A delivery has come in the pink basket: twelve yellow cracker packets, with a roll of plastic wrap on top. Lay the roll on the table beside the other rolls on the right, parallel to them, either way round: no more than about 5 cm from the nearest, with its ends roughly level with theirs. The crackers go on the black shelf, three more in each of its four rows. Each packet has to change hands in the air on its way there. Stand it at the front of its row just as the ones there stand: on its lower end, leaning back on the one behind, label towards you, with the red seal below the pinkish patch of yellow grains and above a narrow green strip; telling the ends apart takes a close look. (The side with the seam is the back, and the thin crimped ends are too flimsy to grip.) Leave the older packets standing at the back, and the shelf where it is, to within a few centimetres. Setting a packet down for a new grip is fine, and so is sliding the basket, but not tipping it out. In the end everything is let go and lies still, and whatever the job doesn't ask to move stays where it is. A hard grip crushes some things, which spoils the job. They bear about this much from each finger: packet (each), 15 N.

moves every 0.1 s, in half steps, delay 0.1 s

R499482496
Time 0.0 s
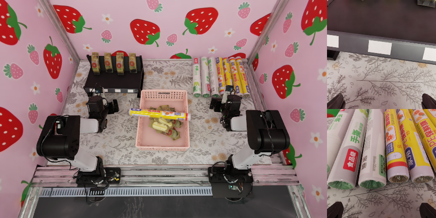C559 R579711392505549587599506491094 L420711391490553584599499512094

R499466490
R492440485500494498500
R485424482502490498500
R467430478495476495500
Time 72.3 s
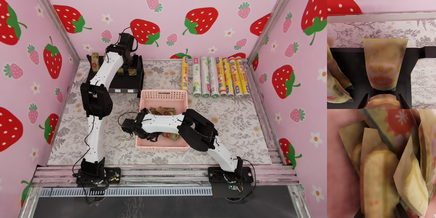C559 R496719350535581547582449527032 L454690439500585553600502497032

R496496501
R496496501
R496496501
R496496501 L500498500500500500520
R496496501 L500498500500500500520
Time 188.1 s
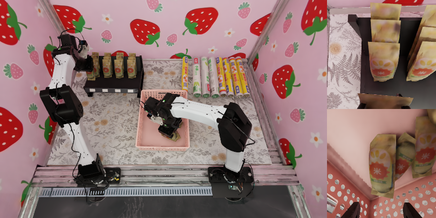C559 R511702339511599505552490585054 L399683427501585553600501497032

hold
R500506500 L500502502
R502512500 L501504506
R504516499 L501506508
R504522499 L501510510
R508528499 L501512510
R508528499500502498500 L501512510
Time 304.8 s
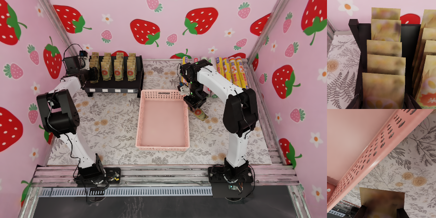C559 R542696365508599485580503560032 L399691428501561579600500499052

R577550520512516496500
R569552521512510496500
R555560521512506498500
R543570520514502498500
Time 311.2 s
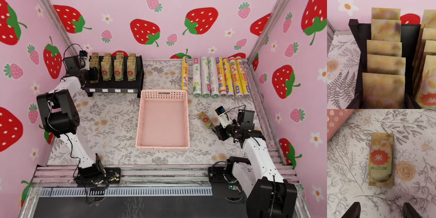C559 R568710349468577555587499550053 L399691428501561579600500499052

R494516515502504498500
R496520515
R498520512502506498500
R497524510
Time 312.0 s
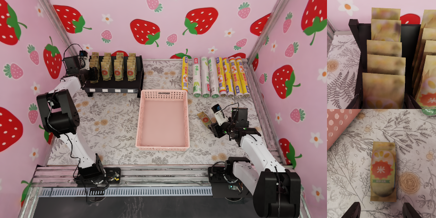C559 R564712353468576556587500549053 L399691428501561579600500499052

R497528510
R495526511
R495524511
R499522508501504496500
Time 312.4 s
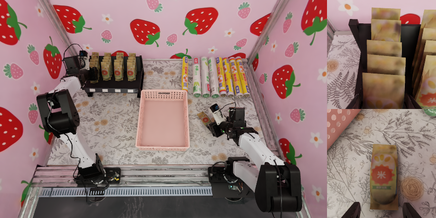C559 R563714355468576557587500549053 L399691428501561579600500499052

R501524506501506496500
R501526506
R501530506
R501530508
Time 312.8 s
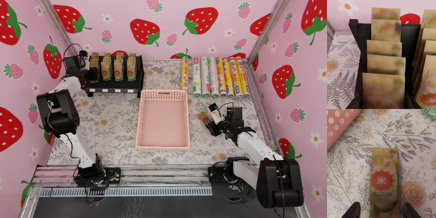C559 R562716357469576557588500548053 L399691428501561579600500499052

R501530508
R501526506
R501526506
R499526506
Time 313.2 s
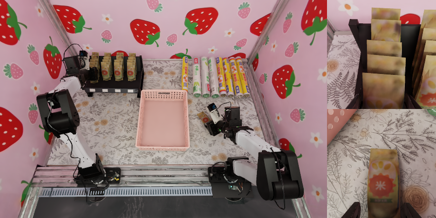C559 R561718358469576557588500548053 L399691428501561579600500499052

R499528506
R499528506
R501524504
R502520500500502498495
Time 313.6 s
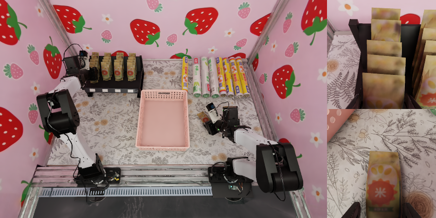C559 R560720360469576557588500548053 L399691428501561579600500499052

R504516497500502498495
R505516493499502496495
R505516493499502496495
R505518491499502496495
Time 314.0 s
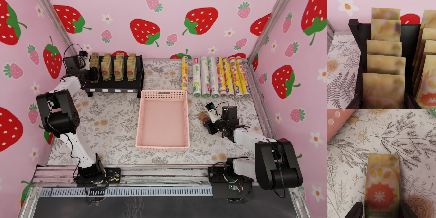C559 R560720361469575558588499548047 L399691428501561579600500499052

R505516493498500498495
R503510496498500498495
R502502500500500498495
R500500500502500498495
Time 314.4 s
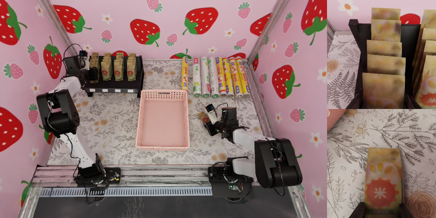C559 R560722360470577557588499547039 L399691428501561579600500499052

R502500500502500500495
R500498500500500500495
R500498500500498500495
hold
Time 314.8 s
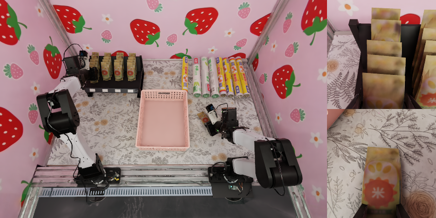C559 R561723360471576558588498547033 L399691428501561579600500499052

hold
hold
hold
hold
hold
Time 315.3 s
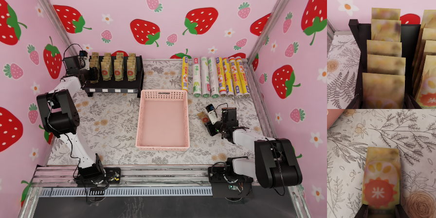C559 R561723360471576558588498547031 L399691428501561579600500499052

hold
hold
hold
hold
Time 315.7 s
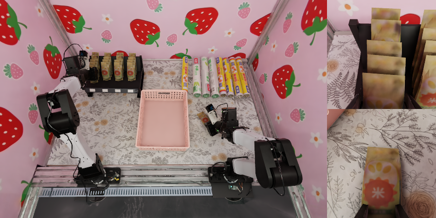C559 R560723359471577557588498548031 L399691428501561579600500499052

hold
hold
hold
R502482500 L500488486
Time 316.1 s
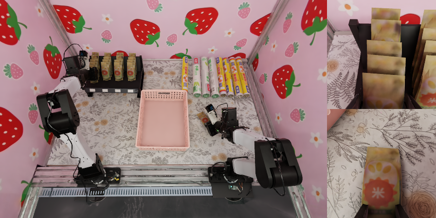C559 R560723359470577557588499548031 L399691428501561579600500499052

R504466497 L501474474
R503444496 L502460457498500500512
R503434494502500498500 L503456443496500499512
R487434494503498494500 L523470432487500494507
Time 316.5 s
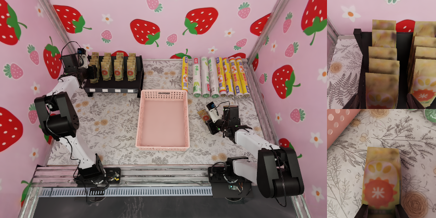C559 R560715360470575559588498548031 L400683426501559581600501499060

R473440496505498489500 L541488428478500489500
R471456496502498486500 L544508436474500487500
R471462506506504485500 L563522443467498482500
R468462516512508484500 L574530452463494481500
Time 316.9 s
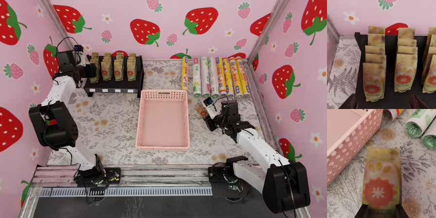C559 R554703360468572561584491554031 L406675417503562578600498498064

R461454523518508483500 L585524456463492479500
R477464525517510488500 L558514466472492484500
R478462531519514487500 L554510465472490484500
R470462534520512487500 L557508462470488484500
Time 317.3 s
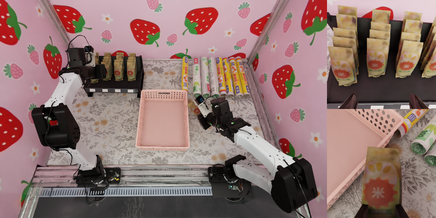C559 R546698361470570565581483556031 L418675413509571570599490498064

R453450539525510489500 L571506460465488482500
R469454538523512493500 L558512468472492486500
R469454542528514496500 L556522466468490484500
R461454543530512496500 L557532462463488483500
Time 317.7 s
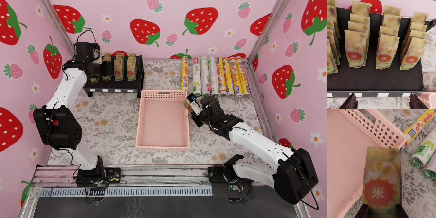C559 R539693363472567569578474556031 L429671409513576563599483501064

R444450546534510496500 L572530462459488481500
R457452542530510500500 L559534470466492486500
R455452544533512504500 L558540468462490485500
R450454545535512503500 L560544466460490485500
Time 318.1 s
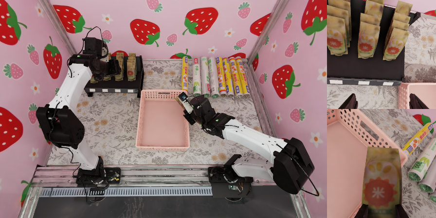C559 R531690367473561575576466555031 L440668405517581556597476505064

R432454547537510503500 L574536466457490483500
R449456541531510506500 L561536470464492487500
R451456545534512510500 L560536466462492485500
R444458546538512511500 L562538464458490485500
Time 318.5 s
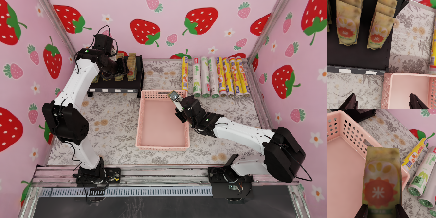C559 R521687370473553581576459551031 L451668402522586547595470510064

R425464546540510511500 L576534464455490484500
R444466538532510510500 L564536467462494487500
R449462539532510514500 L563538461460492487500
R445458542535512518500 L561536462458492485500
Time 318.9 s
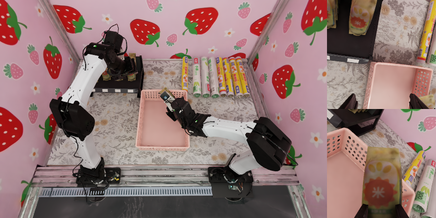C559 R511687375472542586576454546031 L463666398529589536592464516064

R437470539535510518500 L568532465458492485500
R451478529528510514500 L556536468462494489500
R463472527524510517500 L546538468465494493500
R469466526523512519500 L536538471467494494500
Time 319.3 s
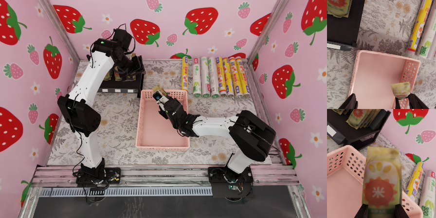C559 R502688378471534590577452543031 L471665396534590528589459522064

R469470524520510517500 L535536475469494494500
R474482518518510514500 L535536477471496496500
R480486515516510512500 L530538480471496498500
R488486514513510510500 L520538483476496499500
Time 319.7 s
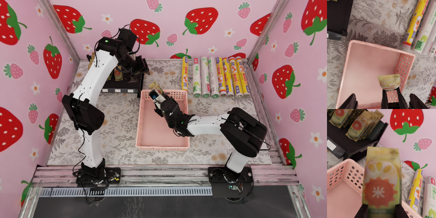C559 R497686381470526592579454539031 L477665393537590523587457526064

R489486511511508511500 L516538486476496499500
R489486511511508511500 L514538484478496499500
R487490512511508511500 L518538485478498499500
R485494510511508509500 L520538485478498501500
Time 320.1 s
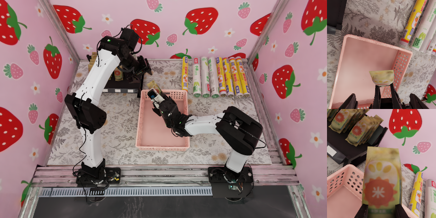C559 R495686382470523593581454537031 L479664392539590520585456529064

R489494510509508509500 L519538487478500501500
R493492507509508507500 L513540490480498503500
R499488506507508507500 L507540491480498503500
R501490506507508507500 L503540492482498504500
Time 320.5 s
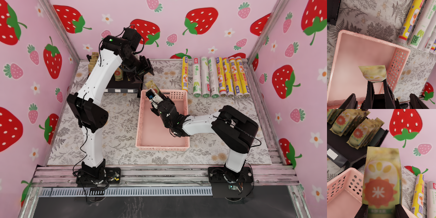C559 R493686383470521593581454537031 L481664391540590518585456530064

R503494504507508505500 L503540494482500504500
R503494504507508505500 L503540494484500504500
R503496504505508505500 L503540494484500504500
R502496502503506504500 L501536494486500504500
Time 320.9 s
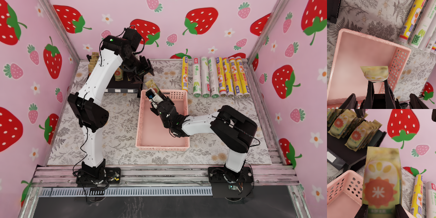C559 R493686383471518594583455534031 L482665391540590516585457531064

R502496502 L501528494488500502500
L499518494492500501500
L499510496
L498504498
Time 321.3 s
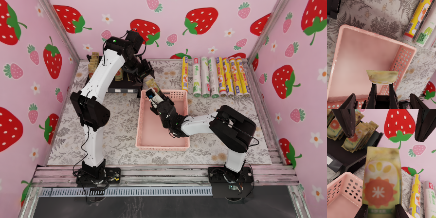C559 R493685383473517595584455532031 L482669390539591512585459533064

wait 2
L498496502
L500496502
L498496502
L498496502
L500496502
L500496500
L500496500
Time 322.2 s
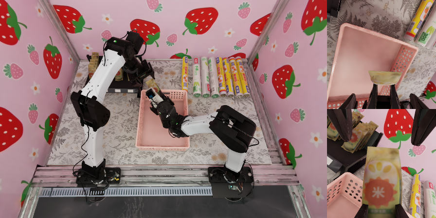C559 R493685383473517595584456532031 L482670390539592511585460533064

L500496502
L500496502
L500496502
L500496502
L500496502
L500496500
L508512503
L515524506502502500500
L515524504
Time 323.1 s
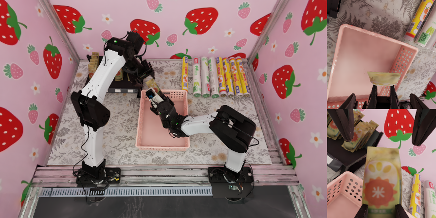C559 R493685383473517595584455532031 L482671391539592511585460534064

L517518504
L517514506506502497500
L515514504506500497500
L515506504506500497500
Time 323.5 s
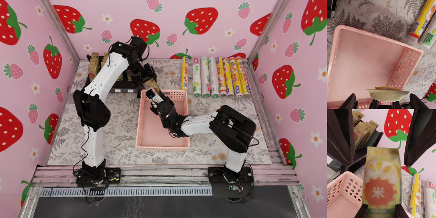C559 R493685383473517595584455532031 L484677391538592509586461533064

L510494503508500497500
L510490503508500497495
L508496501506500499495
L508502499504500499495
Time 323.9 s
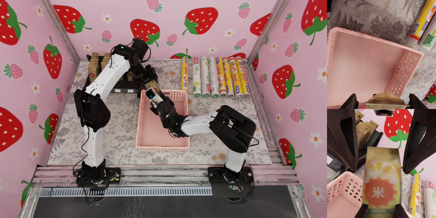C559 R493685383473517595584455532031 L486679392539591510585460533061

L510504499504500499495
L506500499504500499495
L504492499504500499495
L502488500504500499495
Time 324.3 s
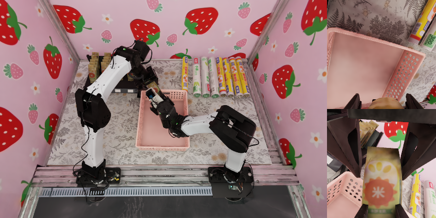C559 R493685383473517595584455532031 L487681392539591510585460533054

L502488498504500499495
L499488496504500499495
L499488496504500499495
L499490496502500502495
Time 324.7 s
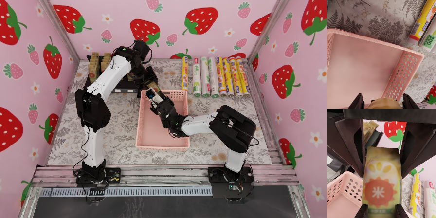C559 R493685383473517595584455532031 L487681392540591511585459532047

L500492498502500502495
L500496498500500502495
L498496500500500500495
L498496500500500500495
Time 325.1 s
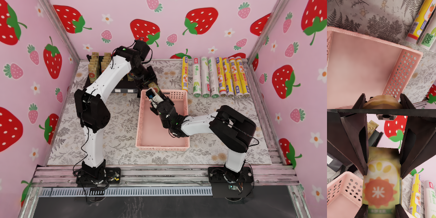C559 R493685383473517595584455532031 L487680392540591511585459532040

L498496500500500500495
L498496500500500500495
L498496502502500500495
hold
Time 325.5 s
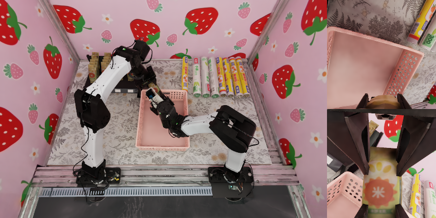C559 R493685383473517595584456532031 L487680392539591511586459532033

hold
hold
R500502500500500500529
R500502500500500500529
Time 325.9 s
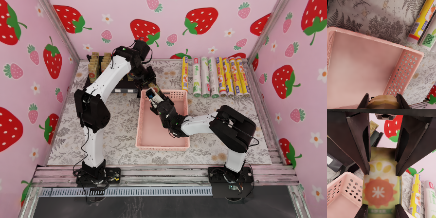C559 R493685383473517595584456532038 L487680392539591511586459532032

R500502500500500500516
hold
hold
hold
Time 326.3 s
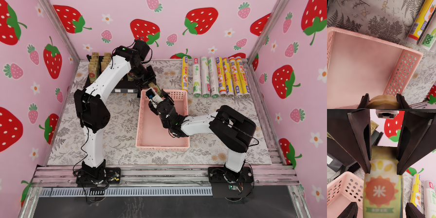C559 R493685383473517595584455532060 L487680392539591512585459532032

R508502485 L490500513500500502500
R518506471 L477496527501502504500
R541504458494502503500 L453496541506506511500
R567496455489506508500 L430514550505510520500
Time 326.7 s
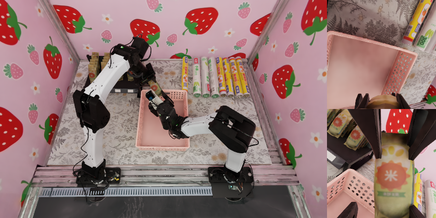C559 R494688381472519594583455533060 L486675394541590516585456530032

R560478468491506511500 L438540534497510523500
R569468489486510514500 L433550525496512529500
R577476506478512513500 L426550520500516532500
R584490509473512510500 L426542522502516532500
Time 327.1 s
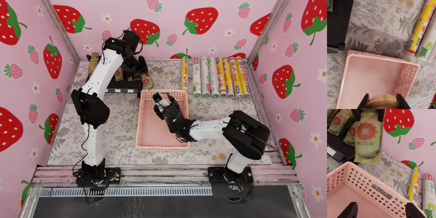C559 R501684377473521594586461534060 L476673401535591521588460525032

R590492510469512510495 L417536527507518535500
R588498506465510511495 L409534530509518537500
R579500506465508511495 L415532529509518535500
R579492506465508513500 L413530532509518535500
